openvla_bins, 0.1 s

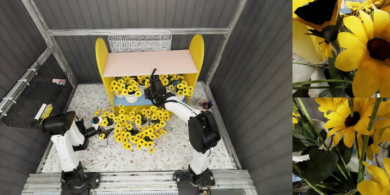R 49 -45 910, -12 -26 96, 99 -14 9, 90. L -249 176 926, 82 -35 45, 56 66 -51, 91. Camera 879, -2 -63 -78

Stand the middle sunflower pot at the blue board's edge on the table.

128 128 127 128 128 128 199 128 129 129 127 128 128 255
